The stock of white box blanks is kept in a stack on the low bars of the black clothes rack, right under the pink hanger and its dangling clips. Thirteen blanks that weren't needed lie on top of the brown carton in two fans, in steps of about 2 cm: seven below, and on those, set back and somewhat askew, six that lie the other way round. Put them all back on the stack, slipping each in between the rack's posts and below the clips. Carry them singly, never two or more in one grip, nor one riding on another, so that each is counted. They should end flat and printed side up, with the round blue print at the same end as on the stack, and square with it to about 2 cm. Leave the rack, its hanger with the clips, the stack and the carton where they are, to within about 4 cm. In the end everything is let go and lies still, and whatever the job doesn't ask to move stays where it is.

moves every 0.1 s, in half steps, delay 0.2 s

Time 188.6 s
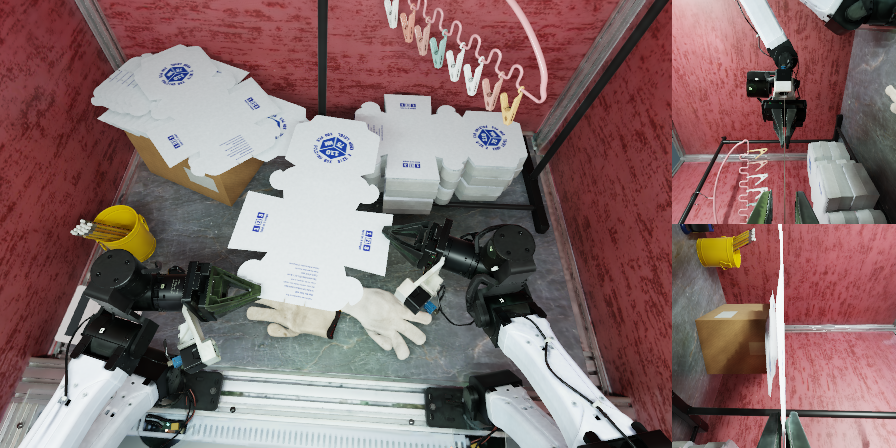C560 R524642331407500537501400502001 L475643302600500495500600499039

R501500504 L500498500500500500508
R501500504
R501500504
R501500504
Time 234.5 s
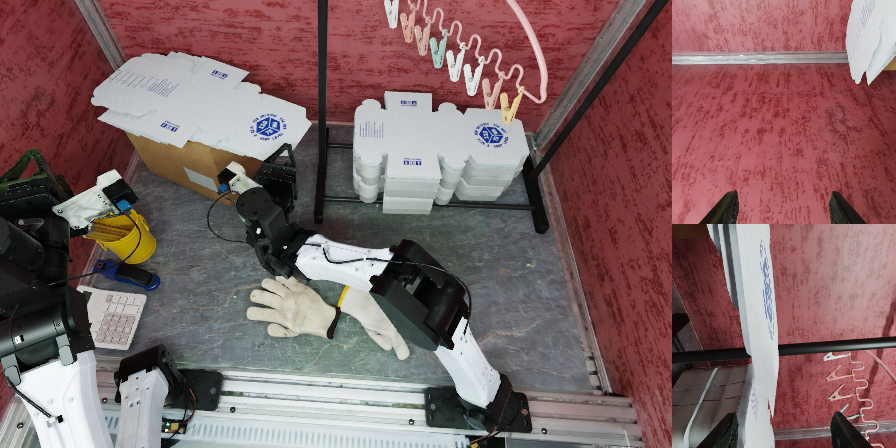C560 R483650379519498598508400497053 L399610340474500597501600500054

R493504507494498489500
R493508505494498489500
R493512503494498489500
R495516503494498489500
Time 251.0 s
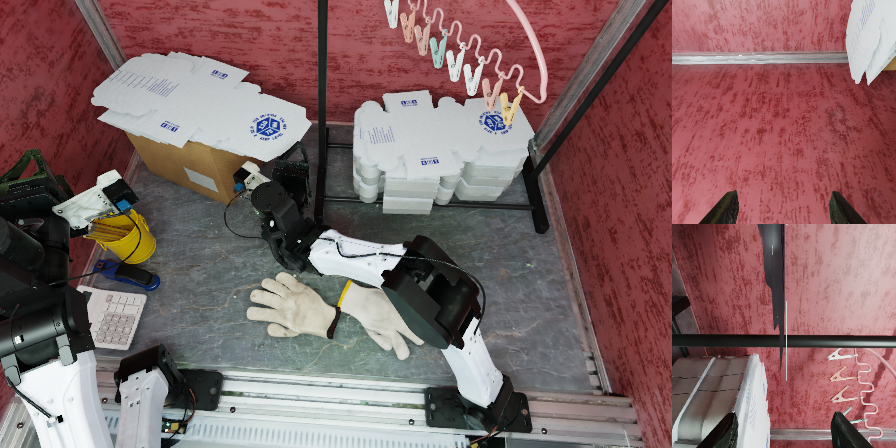C560 R488651381519501598502400501053 L399610340474500597501600500054

R486500498
R488502498
R488500500
R484498499
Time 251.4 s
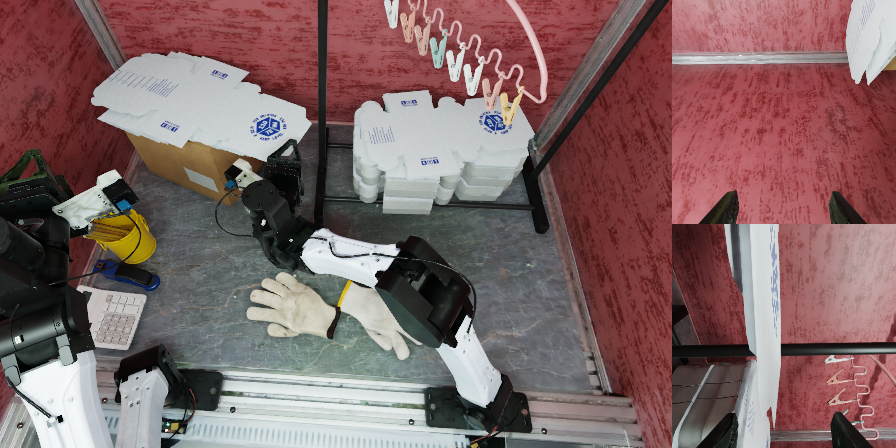C560 R485651381519501598503400500053 L399610340474500597501600500054

R482498499502498500500
R488500498
R494500499
R498498500
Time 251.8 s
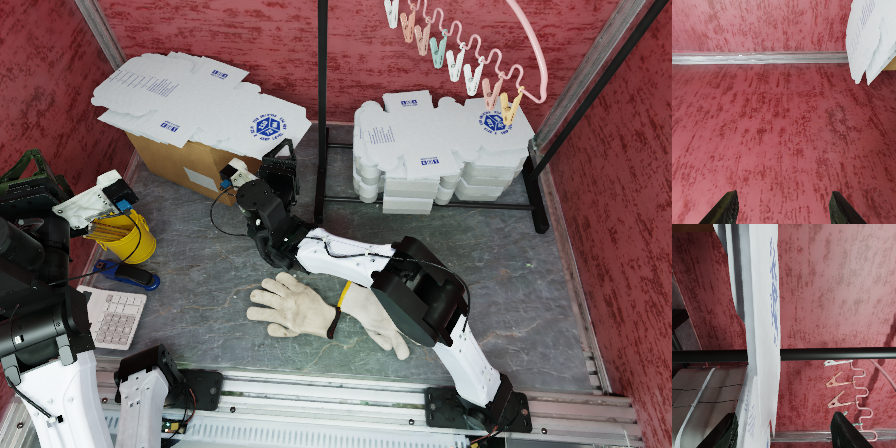C560 R482651381518501598503400500053 L399610340474500597501600500054

R500494500
R500494500
R500494500
R500494500
R500496500
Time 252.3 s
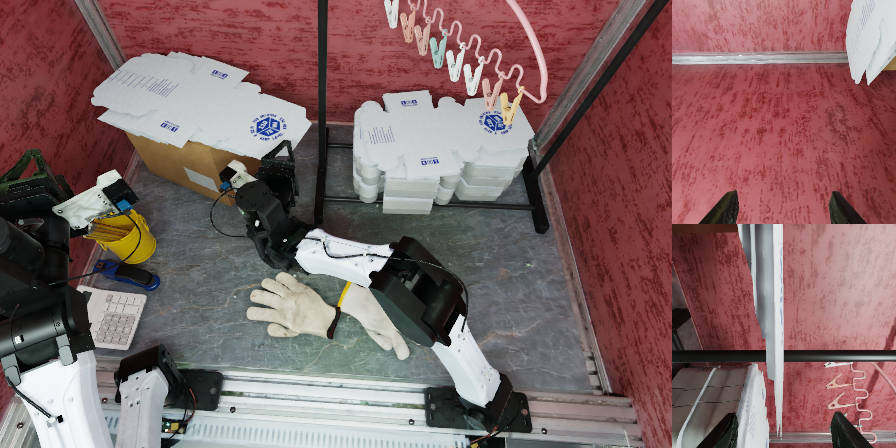C560 R482651381518501598502400500053 L399610340474500597501600500054

hold
hold
hold
hold
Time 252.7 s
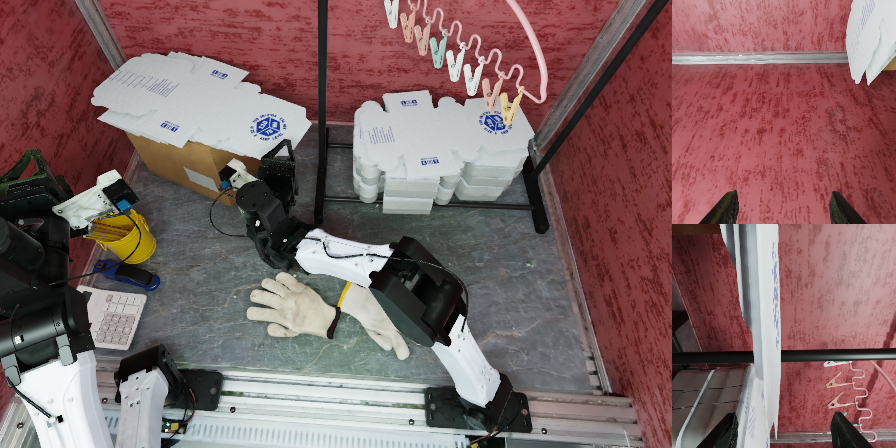C560 R482650381518500598503400499053 L399610340474500597501600500054

hold
R531504499498500500500
R559506499496500499500
R585508498494498501500
R601482502497498508500
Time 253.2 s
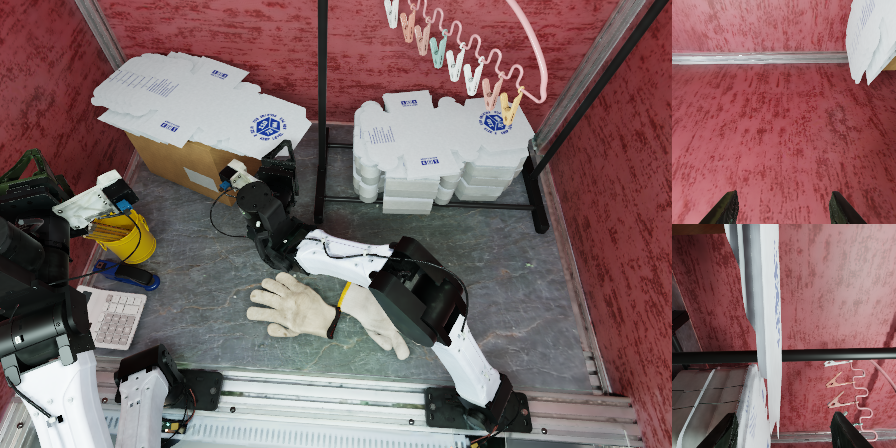C560 R484654380518501598500400501053 L399610340474500597501600500054

R605460503501498516500
R599458502503498517500
R593470499501496516500
R589484498500494514500
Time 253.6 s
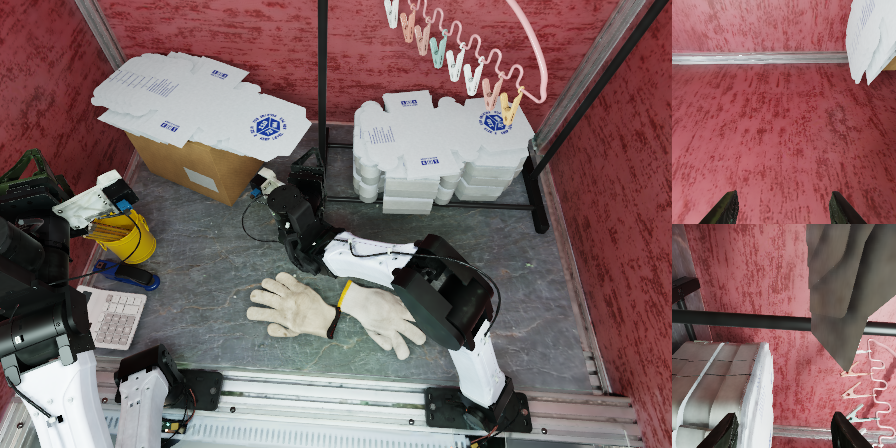C560 R500656381519505598500400505053 L399610340474500597501600500054

R591486498498494512500
R591484498500496512500
R590482496500496512500
R590484496500494512500
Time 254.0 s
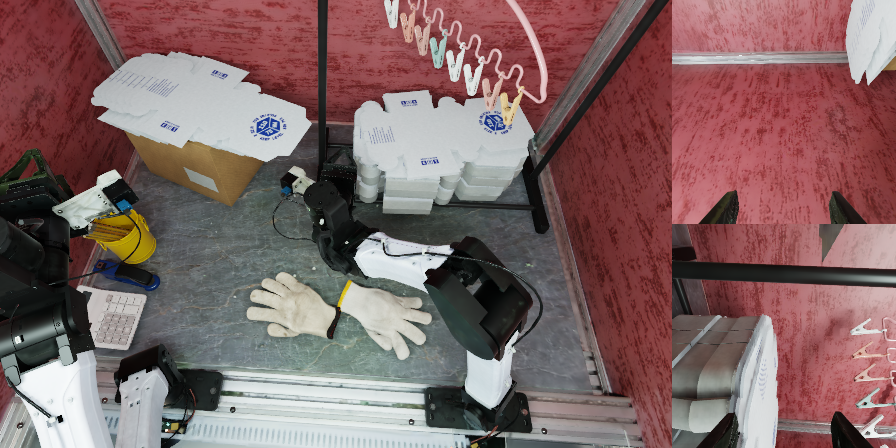C560 R515657381519509598501400509053 L399610340474500597501600500054

R590486496500494512500
R590486496500494512500
R588486496500494512500
R584488495500494512500
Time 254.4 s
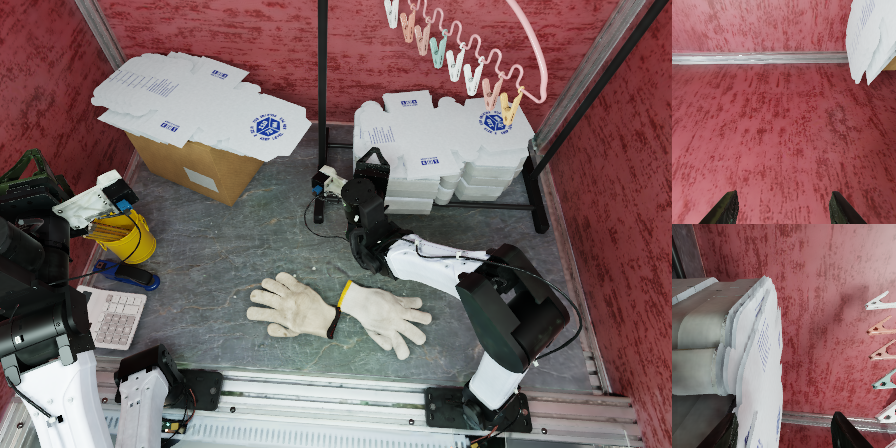C560 R531658381519512597503401512053 L399610340474500597501600500054

R570486491503506507500
R555484487504518501500
R500482486506514499500
R461480488506510499500
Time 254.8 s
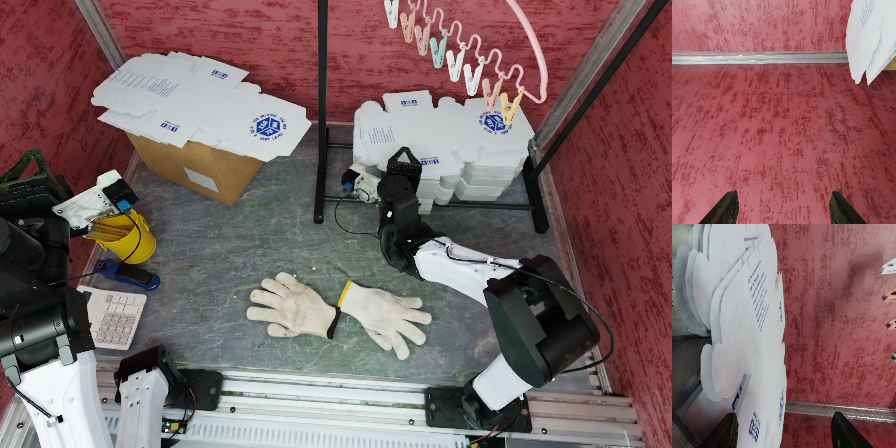C560 R543658381522513597505401513053 L399610340474500597501600500054

R429478491508504499500
R417478499508502501500
R423484500506504499500
R427484500506506499500
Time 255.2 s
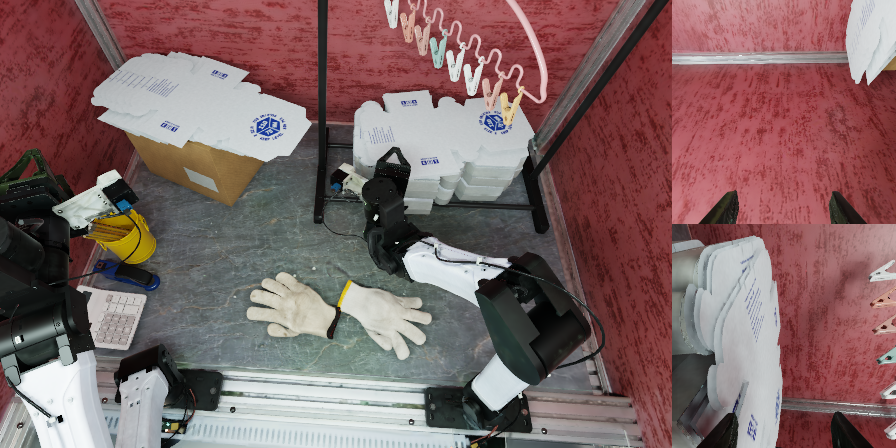C560 R532656380522511597504401510053 L399610340474500597501600500054

R427484500506506499500
R425486498506504499500
R425486498504504499500
R425488498504504499500
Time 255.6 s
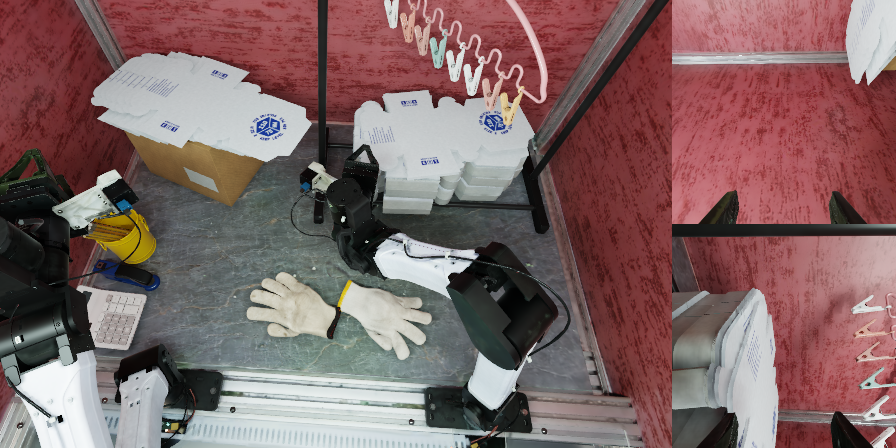C560 R518654380520507598504400507053 L399610340474500597501600500054

R425488500505504497500
R425492500503504496500
R423494500503502494500
R451496500
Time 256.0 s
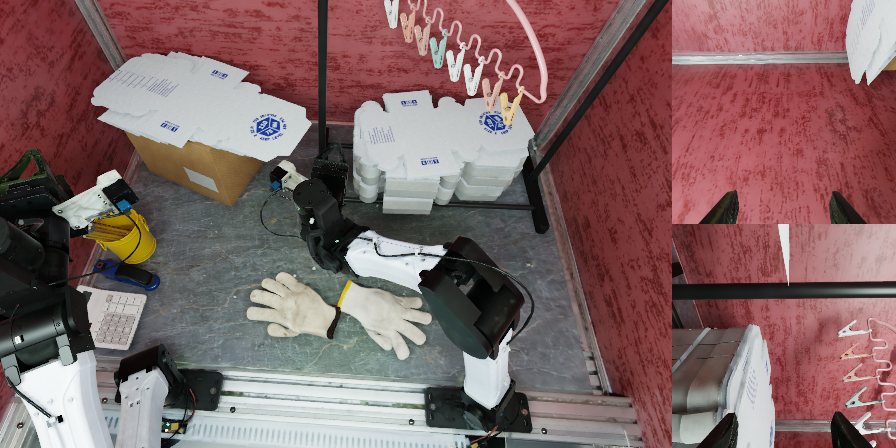C560 R503652381519504598505400503053 L399610340474500597501600500054

R458496499
R464496500501504496500
R457496501
R470502497
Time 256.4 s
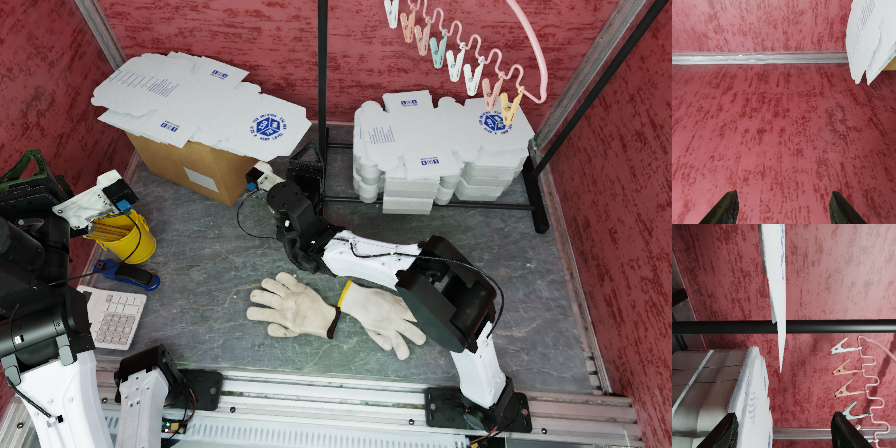C560 R494651381518502598504400501053 L399610340474500597501600500054

R474504498
R480504499499502496500
R479502503
R480504499
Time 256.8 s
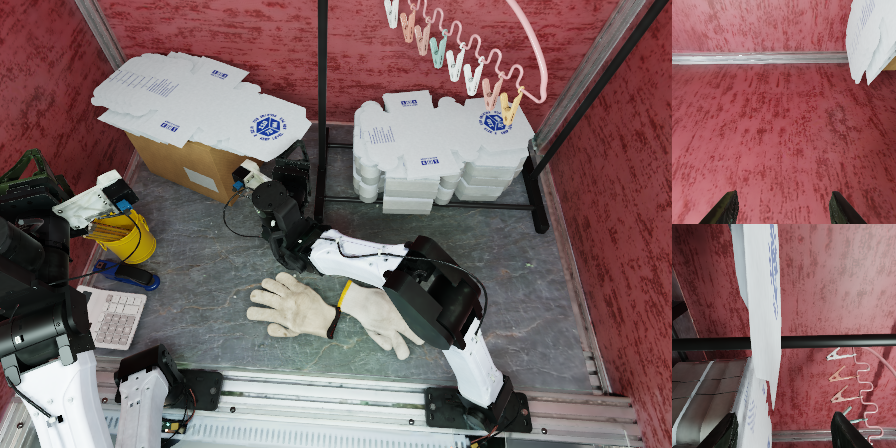C560 R488650381518501598505400500053 L399610340474500597501600500054

R484502499
R486502500
R486502500
R486504500
